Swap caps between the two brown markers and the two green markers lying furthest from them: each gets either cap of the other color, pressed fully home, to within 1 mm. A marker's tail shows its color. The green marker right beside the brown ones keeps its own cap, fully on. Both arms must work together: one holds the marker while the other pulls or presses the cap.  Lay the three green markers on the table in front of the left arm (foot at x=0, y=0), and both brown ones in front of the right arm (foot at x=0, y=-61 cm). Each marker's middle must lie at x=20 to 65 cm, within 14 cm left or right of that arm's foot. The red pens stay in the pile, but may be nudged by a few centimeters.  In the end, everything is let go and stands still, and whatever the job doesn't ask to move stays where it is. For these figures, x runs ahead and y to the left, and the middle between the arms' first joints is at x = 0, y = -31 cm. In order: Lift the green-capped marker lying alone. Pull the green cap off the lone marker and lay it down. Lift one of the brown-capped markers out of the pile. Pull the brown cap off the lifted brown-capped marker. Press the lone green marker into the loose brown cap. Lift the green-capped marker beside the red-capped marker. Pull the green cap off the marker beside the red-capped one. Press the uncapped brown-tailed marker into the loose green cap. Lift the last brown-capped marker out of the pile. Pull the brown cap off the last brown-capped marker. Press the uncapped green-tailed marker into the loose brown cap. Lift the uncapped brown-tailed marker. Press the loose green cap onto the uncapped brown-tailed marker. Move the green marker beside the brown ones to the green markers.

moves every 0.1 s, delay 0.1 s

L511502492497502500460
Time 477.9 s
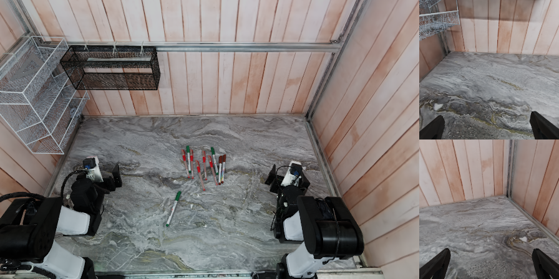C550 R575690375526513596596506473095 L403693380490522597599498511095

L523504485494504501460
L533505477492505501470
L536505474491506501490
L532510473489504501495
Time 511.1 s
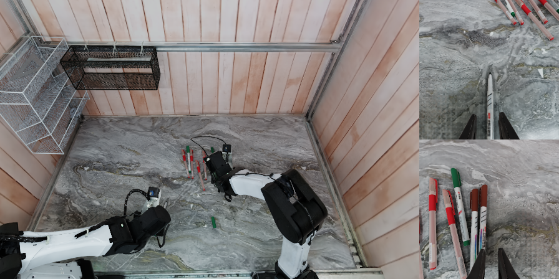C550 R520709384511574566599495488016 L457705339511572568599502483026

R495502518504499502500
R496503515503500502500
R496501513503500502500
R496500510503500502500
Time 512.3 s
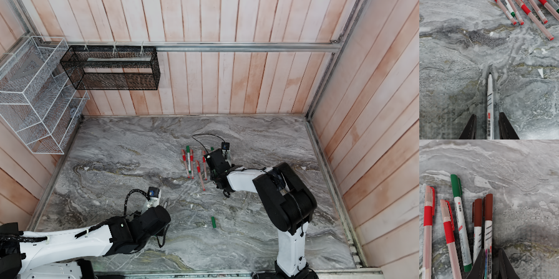C550 R518713390509573568599498489016 L457705339511572568599502483026

R500502500
R500503499
R501503498
R501504498
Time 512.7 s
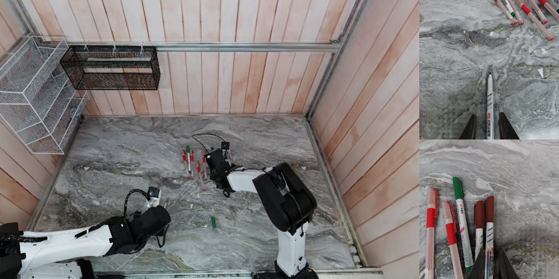C550 R518712391509572568599498489016 L457705339511572568599502483026

R501502498
hold
hold
hold
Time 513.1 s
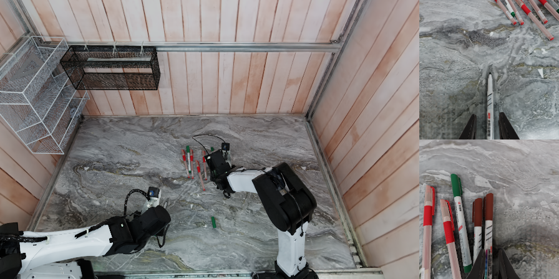C550 R518713390509573568599498489016 L457705339511572568599502483026

hold
R499503501
R499506501501500500500
R499508501
R500508500
R500505501
R499504502
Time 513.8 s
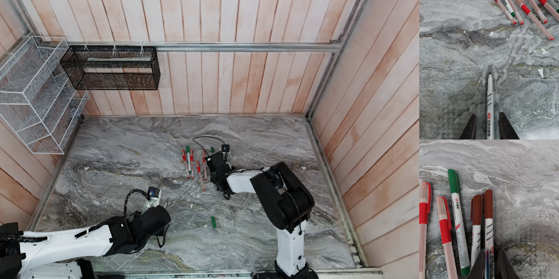C550 R518716390509573568599498489016 L457705339511572568599502483026

R499504501
R499505501
R500506500
R500506500
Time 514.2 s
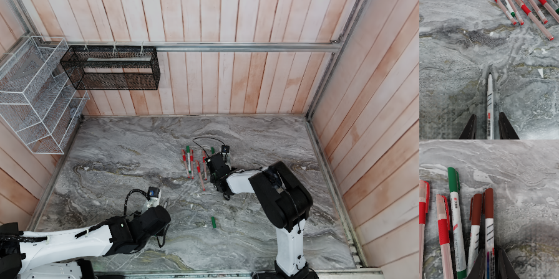C550 R518717390509572569599499489016 L457705339511572568599502483026

R501506499
R501506498
R502506498
R502506497
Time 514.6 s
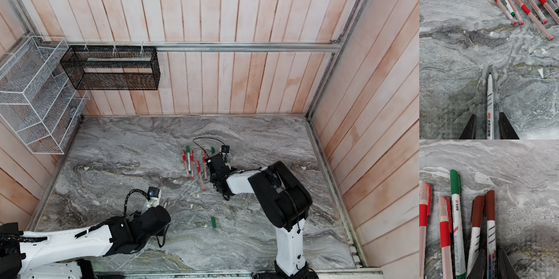C550 R518717391508571570599500489016 L457705339511572568599502483026

R502506497
R502506497498500498500
R502506497498500498500
R503506497498500498500
